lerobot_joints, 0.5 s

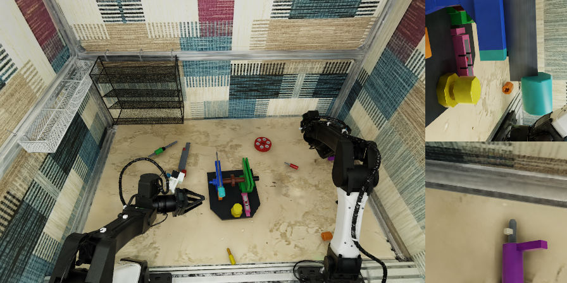R joints -3 127 98 -43 44 71, 474 -451 75, 17 -70 -69, -98 -17 -6, 51. L joints -11 70 21 13 62 -48, 229 110 131, 21 -93 -29, -8 -31 95, 33. Camera -147 70 872, 65 -2 -76, -4 -100 -1
{"right_j1.pos": -2.6, "right_j2.pos": 127.0, "right_j3.pos": 98.2, "right_j4.pos": -43.4, "right_j5.pos": 44.0, "right_j6.pos": 71.2, "right_grip.pos": 54, "left_j1.pos": -10.6, "left_j2.pos": 70.0, "left_j3.pos": 20.9, "left_j4.pos": 13.0, "left_j5.pos": 61.9, "left_j6.pos": -48.4, "left_grip.pos": 35}

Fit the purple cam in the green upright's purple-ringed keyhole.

{"right_j1.pos": -1.5, "right_j2.pos": 127.6, "right_j3.pos": 96.6, "right_j4.pos": -46.4, "right_j5.pos": 43.5, "right_j6.pos": 72.8, "right_grip.pos": 55, "left_j1.pos": -10.6, "left_j2.pos": 70.0, "left_j3.pos": 20.9, "left_j4.pos": 13.0, "left_j5.pos": 61.9, "left_j6.pos": -48.4, "left_grip.pos": 36}
